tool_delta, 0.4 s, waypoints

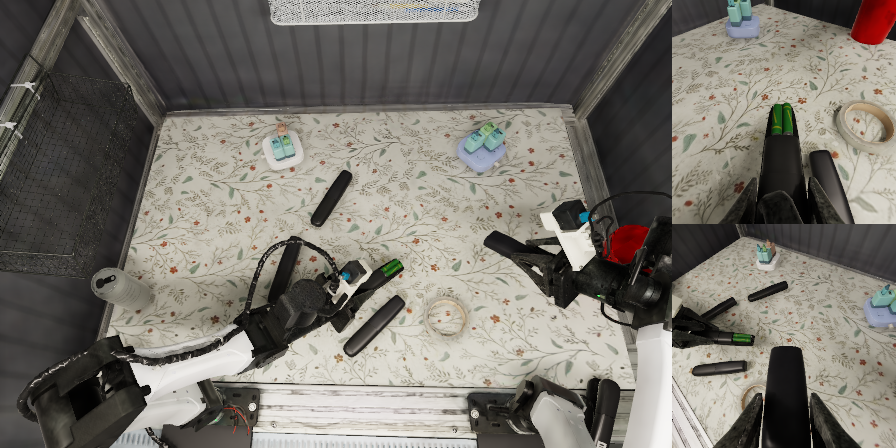R 269 612 229, -58 56 59, 76 14 63, 32. L 4 763 221, 72 47 51, 57 0 -82, 33. Camera 868, -6 90 43, 100 6 0

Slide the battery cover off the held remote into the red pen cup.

R477551467481486517468 L519495503505507498467
